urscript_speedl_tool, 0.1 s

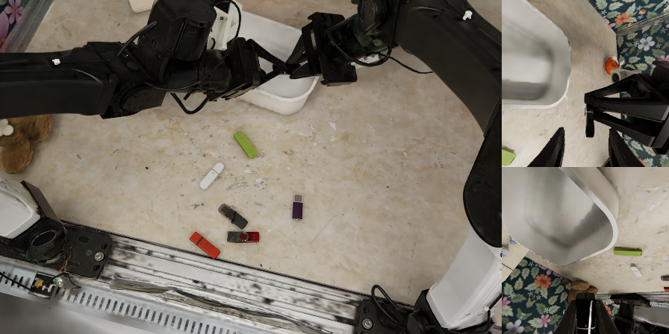R 74 578 428, -57 80 19, 19 36 -91, 16. L 29 563 409, 80 49 35, 57 -80 -19, 42. Camera 733, 0 92 40, 100 0 0

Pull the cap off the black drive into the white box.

speedl(in_tool([-0.002, -0.012, -0.002, 0.02, 0.00, 0.03]), a=5) # right
rq_move(255) # right
speedl(in_tool([0.000, 0.000, 0.000, 0.02, 0.01, 0.00]), a=5) # left
rq_move(139) # left
